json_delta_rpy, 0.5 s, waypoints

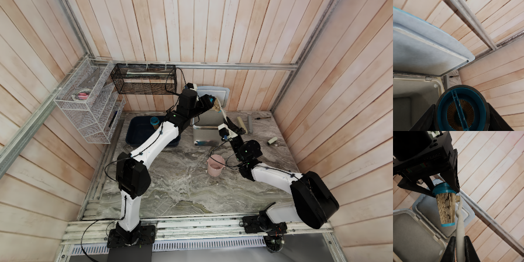R 391 -149 316, 92 26 29, 0 -75 66, 9. L 495 -78 342, 69 -68 -24, -29 -56 78, 56. Camera -92 52 865, 61 -8 -79, -9 -100 3

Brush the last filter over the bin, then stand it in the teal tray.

{"right": {"position": {"x": 7.2, "y": -8.2, "z": -11.9}, "rotation": {"roll": -3.6, "pitch": 1.7, "yaw": -1.6}, "grip": 0.00}, "left": {"position": {"x": 24.1, "y": 32.0, "z": 15.2}, "rotation": {"roll": -4.2, "pitch": -1.4, "yaw": -0.7}, "grip": 0.17}}
